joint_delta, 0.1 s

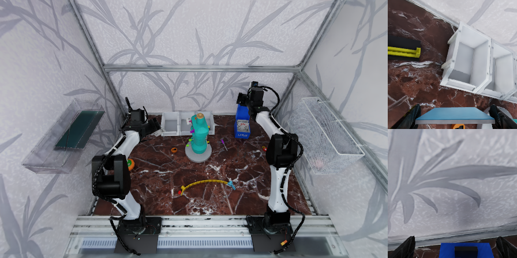R joints 4 131 117 -6 7 8, 671 -284 245, 94 -6 -34, -9 -99 -8, 87. L joints 3 98 73 -19 10 -28, 476 289 175, 71 -16 -69, 23 -87 44, 71. Camera -120 57 887, 63 -1 -77, 0 -100 1

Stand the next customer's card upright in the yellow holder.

R495513507475523467501 L524617641451407614494
